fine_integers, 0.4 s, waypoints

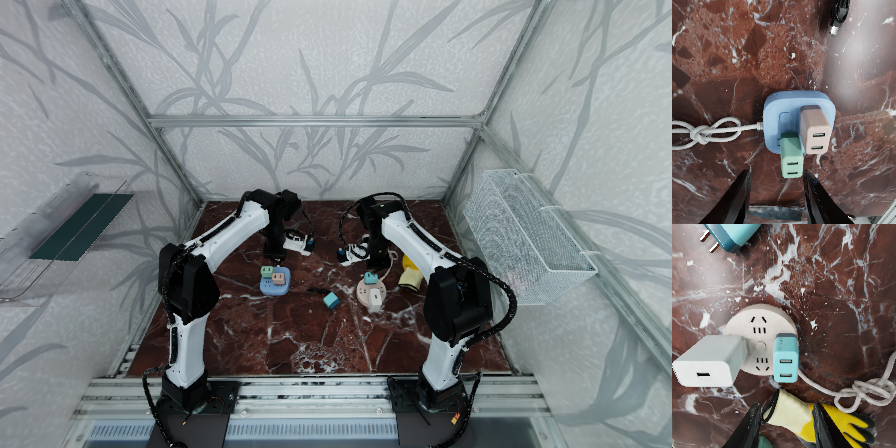R 326 -178 133, -1 0 -100, 100 6 -1, 38. L 364 124 131, -2 8 -100, -100 2 2, 39. Camera -48 -58 797, 64 0 -77, 0 -100 0
32572,-17804,13268,-21455,-22878,107,3794,36393,12429,13063,-21644,22083,1091,3868

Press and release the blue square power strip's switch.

done
